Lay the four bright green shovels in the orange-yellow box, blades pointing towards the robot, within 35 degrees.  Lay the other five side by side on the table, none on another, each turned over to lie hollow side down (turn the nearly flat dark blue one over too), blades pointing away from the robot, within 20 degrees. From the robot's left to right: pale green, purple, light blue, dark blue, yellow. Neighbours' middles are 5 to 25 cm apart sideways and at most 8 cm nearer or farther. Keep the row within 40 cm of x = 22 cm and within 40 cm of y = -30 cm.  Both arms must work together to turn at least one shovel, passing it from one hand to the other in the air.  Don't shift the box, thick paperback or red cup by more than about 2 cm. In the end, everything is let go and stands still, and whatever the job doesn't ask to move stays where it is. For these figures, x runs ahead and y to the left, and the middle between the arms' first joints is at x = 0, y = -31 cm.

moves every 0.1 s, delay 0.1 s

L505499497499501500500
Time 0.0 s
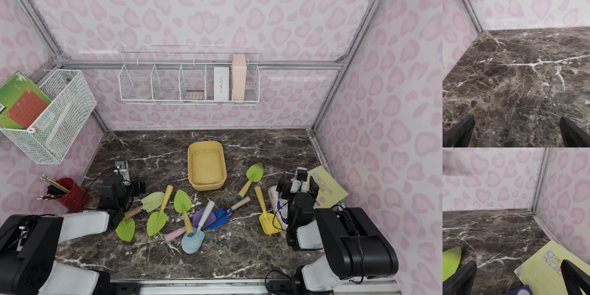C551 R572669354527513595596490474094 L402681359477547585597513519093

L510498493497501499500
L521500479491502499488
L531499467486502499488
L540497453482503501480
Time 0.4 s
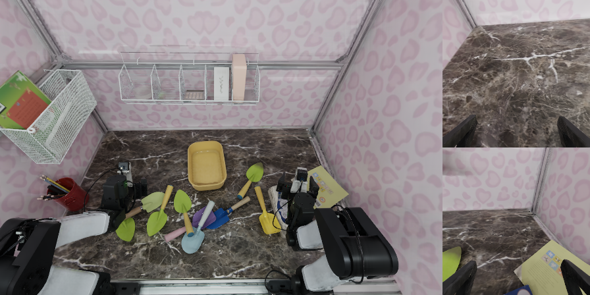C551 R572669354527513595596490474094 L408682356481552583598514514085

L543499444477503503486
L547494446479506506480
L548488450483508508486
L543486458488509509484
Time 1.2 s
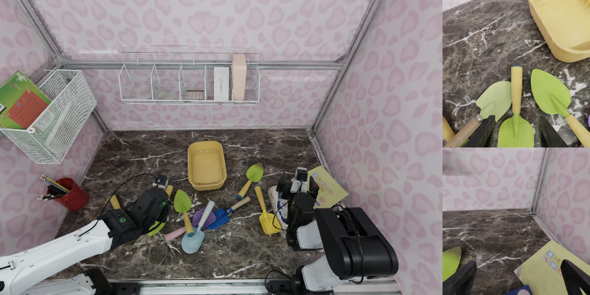C551 R572669354527513595596490474094 L445675330500571570596520479045

L497493499501497503500
L495494502501497502500
L496494503502497502500
L497494503502497501500
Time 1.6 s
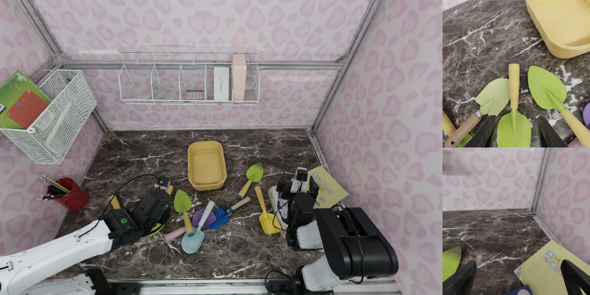C551 R572669354527513595596490474094 L445674330499572569596521480045

L497493503502497501500
L498494503502498501500
L499495502
L499498501
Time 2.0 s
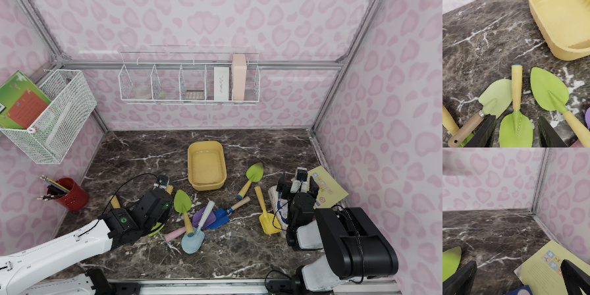C551 R572669354527513595596490474094 L444673330496571570596522482045

hold
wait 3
L501505504
L500510508
L503520522502500498506
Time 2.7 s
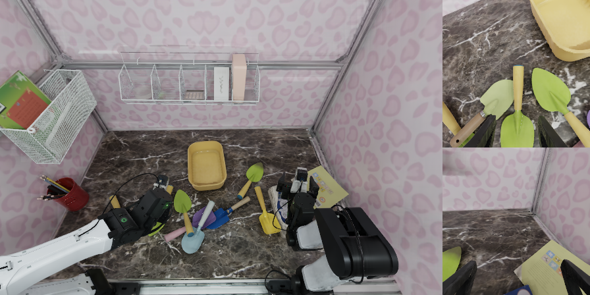C551 R572669354527513595596490474094 L444674331496571570596523483045

L505528533504501496506
L503537530504502495505
L502540523504504495500
L502533514504504495500
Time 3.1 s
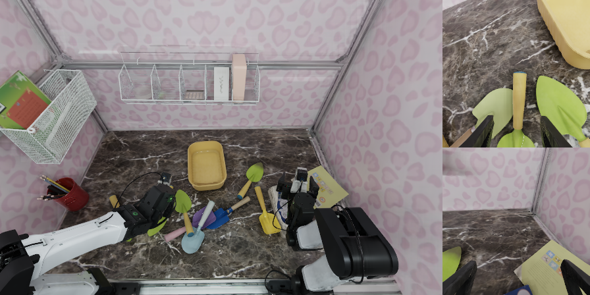C551 R572669354527513595596490474094 L442685339493571571596523485051

L502527509504504495500
L500523505503503496500
L498523502502503497500
L496524499500502499500
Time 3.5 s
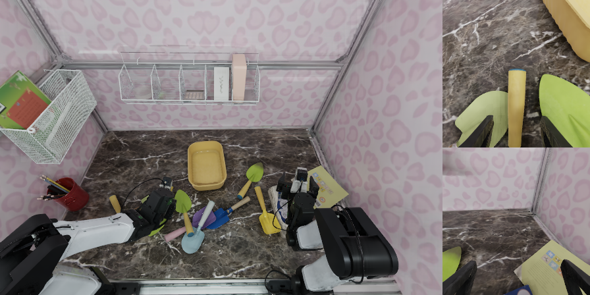C551 R572669354527513595596490474094 L442692340495570572596522485051

L494523496498502500500
L496516497
L497509497
L499506498
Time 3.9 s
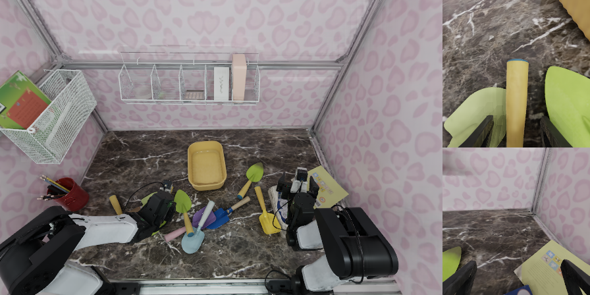C551 R572669354527513595596490474094 L440698340494570571596523485051

L499506496
L498507496
L498507495
L498506496
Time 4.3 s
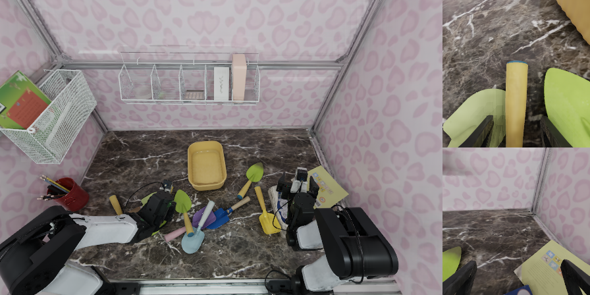C551 R572669354527513595596490474094 L440698340495570571596522484051

L499504498
L500502499
L499502498
L499502498
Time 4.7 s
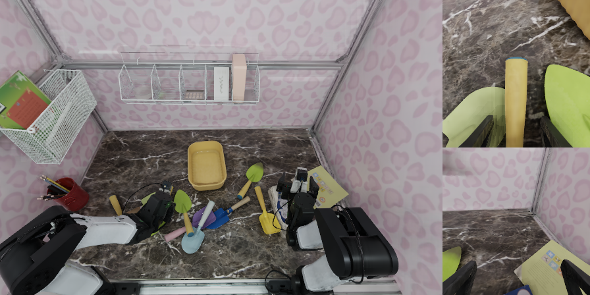C551 R572669354527513595596490474094 L440699340497570571596522483051

L499502498
L499502498
L499502498
L499502498
L499502498
L499502498
L499502498
L499502498499500500460
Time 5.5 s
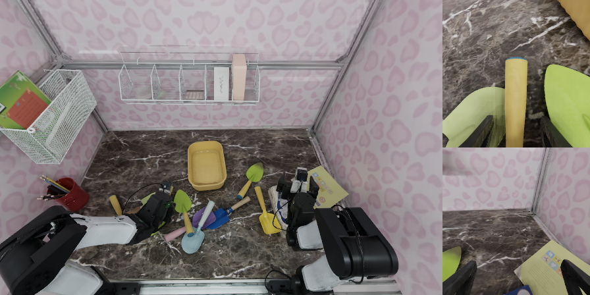C551 R572669354527513595596490474094 L440699340497570571596522483051

L499502498499500500460
L500500500500500500468
L500499501500500500481
L500499501500500500481
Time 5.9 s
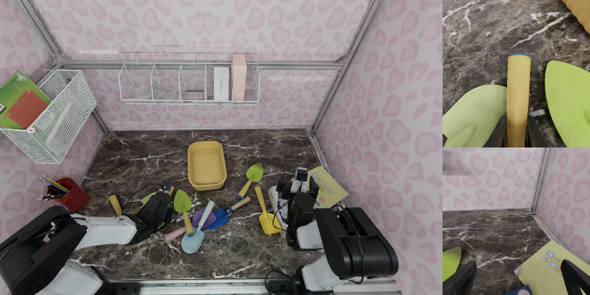C551 R572669354527513595596490474094 L440699339497571571596522483020

L500499501500500500481
L502491501
L504483501
L510459503500499500490
L517435507502498499490
L524420526504490498490
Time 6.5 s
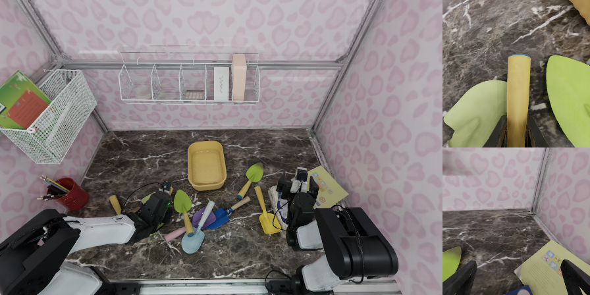C551 R572669354527513595596490474094 L440696338495573568595523481020

L522422537503482500490
L521447551500475503490
L521471556498472505490
L526492561499474506490
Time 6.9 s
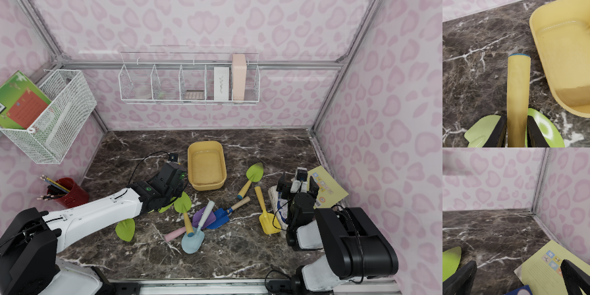C551 R572669354527513595596490474094 L452672355489571570598519495020

L530499565501476505490
L534500565506480503490
L536499565509482501490
L526498548509487500490
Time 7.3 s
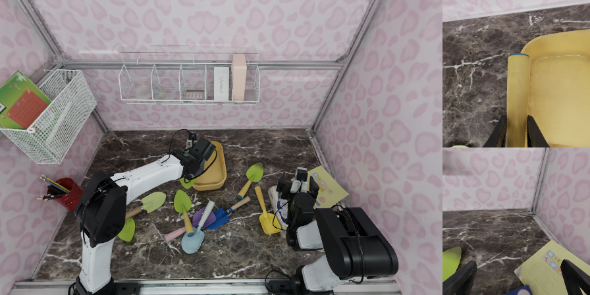C551 R572669354527513595596490474094 L465675378473571565596522515020

L519496534508490500490
L507493514506493501490
L502489507505495501490
L499488502505497501490
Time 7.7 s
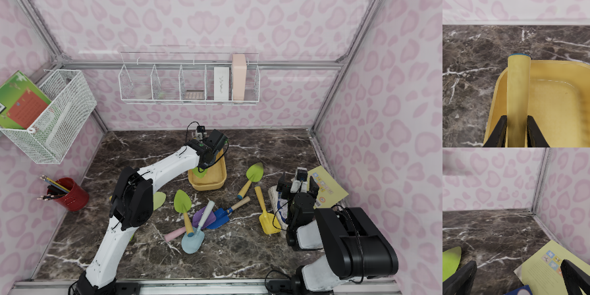C551 R572669354527513595596490474094 L472678389469569565595520524020

L500489502505497501490
L501488503505498501490
L501488503505498501490
L502489503504498501490
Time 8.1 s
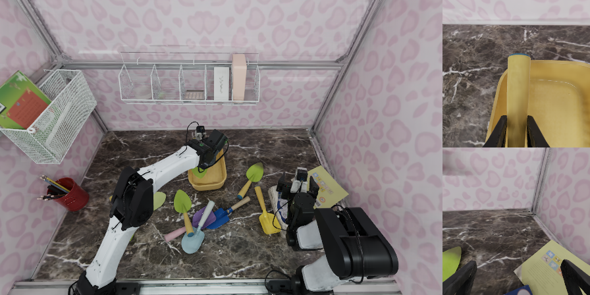C551 R572669354527513595596490474094 L471677389468569565595521525020

L502491502504499500490
L501495502
hold
hold
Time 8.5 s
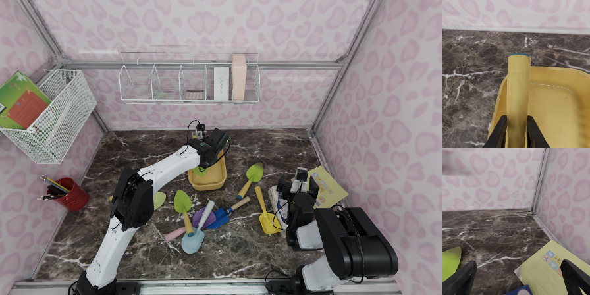C551 R572669354527513595596490474094 L472674389467566567594520527020

L500502500
L499503499
L499502499
hold
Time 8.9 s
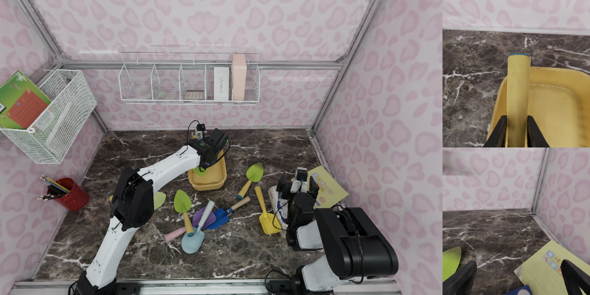C551 R572669354527513595596490474094 L472676389467566567594521527020

L500498500
L501497501
L500497500
L500497500
L501503501
L502510501
L503524503501500499490
L504537504501500498490
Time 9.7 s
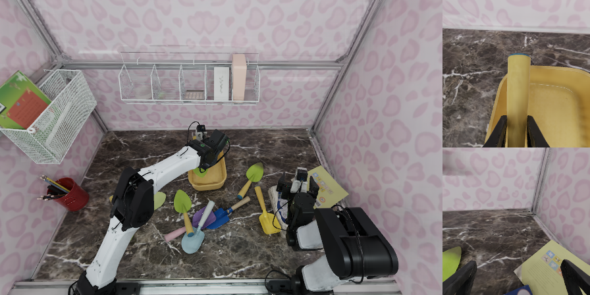C551 R572669354527513595596490474094 L472676390467566568594520527020

L504544504
L504547505
L504544503
L502540501499500500490
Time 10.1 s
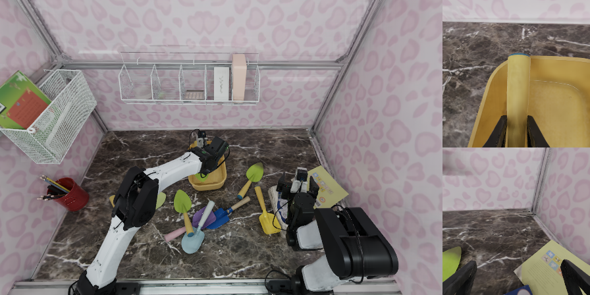C551 R572669354527513595596490474094 L472686390468565568594518527020

L502531500498500501490
L501526500
L500521500
L500517500
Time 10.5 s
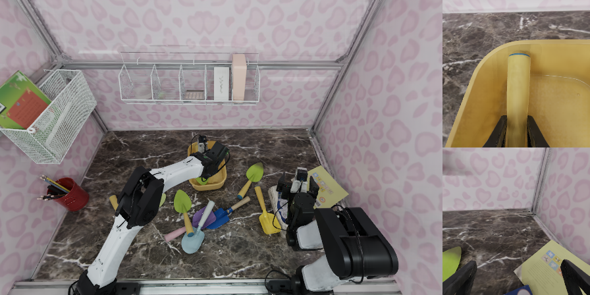C551 R572669354527513595596490474094 L472692390467565568594519527020

L499515499
L499516498
L499516498
L499517498497500501490
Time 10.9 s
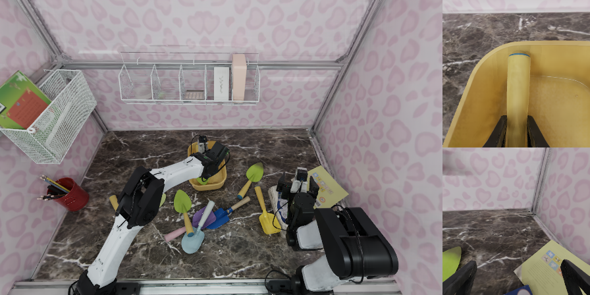C551 R572669354527513595596490474094 L473693391468565569595518527020

L498516498
L499511498
L500504499499500500521
L501500500500500499521
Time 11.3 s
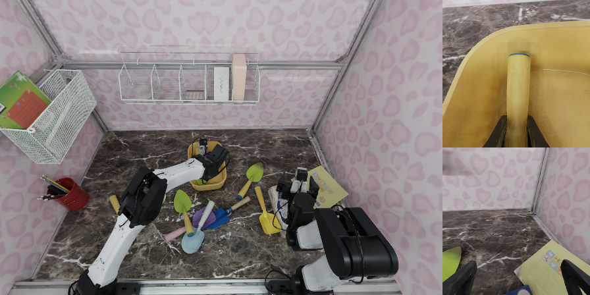C551 R572669354527513595596490474094 L472697390467566567594520527021

L501499500500500499519
hold
L503491500
L504483501
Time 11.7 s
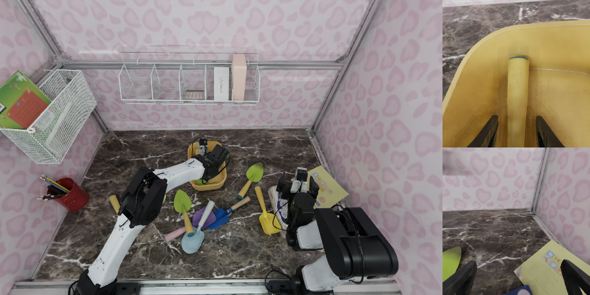C551 R572669354527513595596490474094 L472697390467566567594520527040

L505458500500501500506
L506434500501501499506
L492425484491511505506
L478421465481521510500
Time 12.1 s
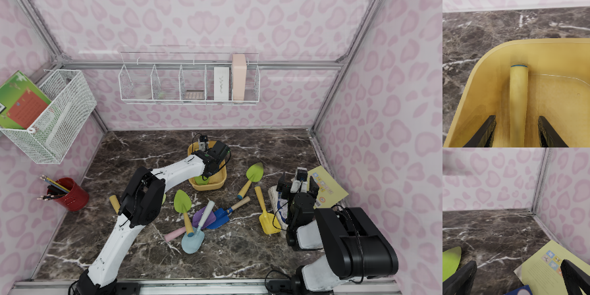C551 R572669354527513595596490474094 L473689390467568566594522525047

L458434444469534515500
L444453432461542517500
L433476427459546516500
L432490425458547513500
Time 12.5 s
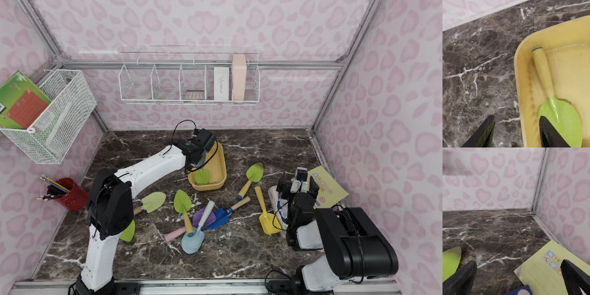C551 R572669354527513595596490474094 L458672373476582551592536486048

L437497424461547507505
L442495425465546500505
L445494426470543493500
L446495427473541488500
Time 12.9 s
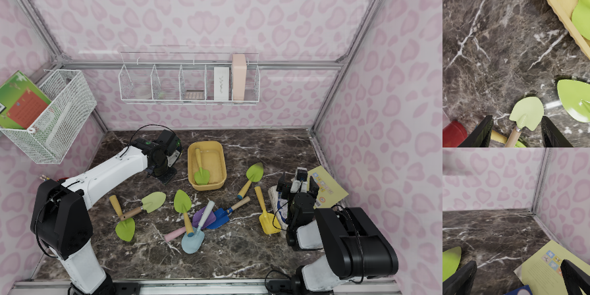C551 R572669354527513595596490474094 L434673351486596524577526441052

L450497434479531485500
L454499441484523484500
L469498456490515487500
L482497468495510489500
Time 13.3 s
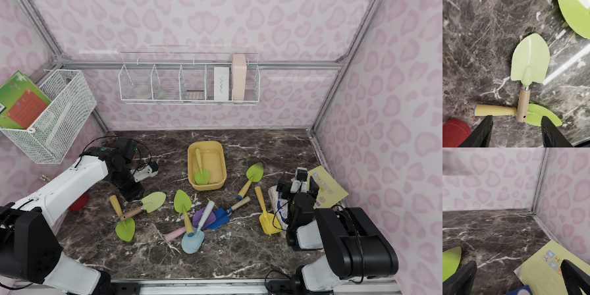C551 R572669354527513595596490474094 L414675334500600506567505426052

L497494481498508492500
L504493487500507494500
L505492492500505495500
L505492493501503496500
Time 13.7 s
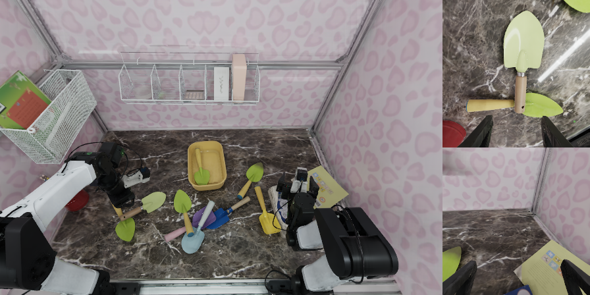C551 R572669354527513595596490474094 L412675331504600505563501423052

L504492493501502497500
L504492494501502497500
L503493495501502497500
L502496495
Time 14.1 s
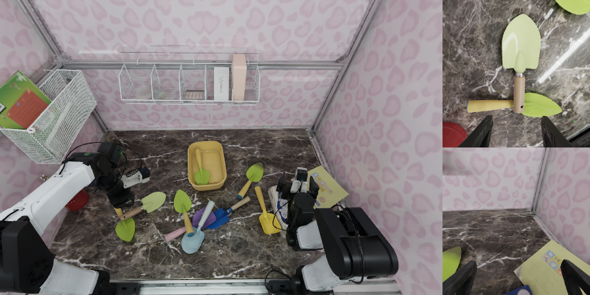C551 R572669354527513595596490474094 L413674331506600506562501422052

L501499497
L500500498
hold
hold
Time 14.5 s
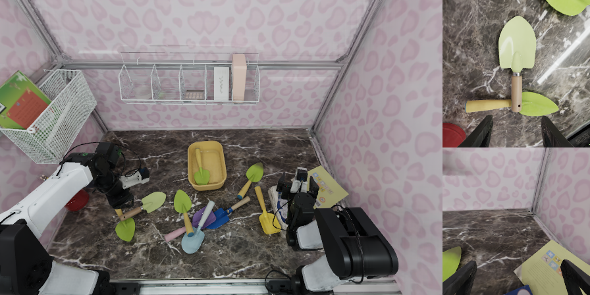C551 R572669354527513595596490474094 L414673330508600506561500421052

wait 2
L499509500
L499517500
L498535504501500501500
L498547512505500501500
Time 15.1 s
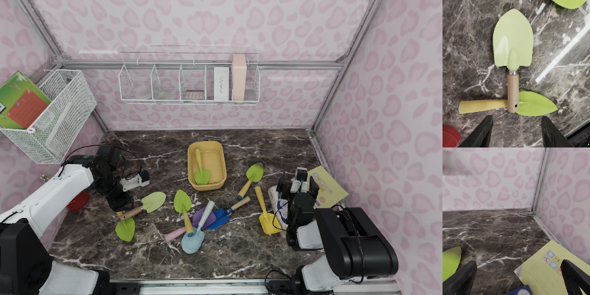C551 R572669354527513595596490474094 L413676327508600503561498421052

L498551516506500501500
L498549518506500501500
L498539519506500501500
L498531516506500501500
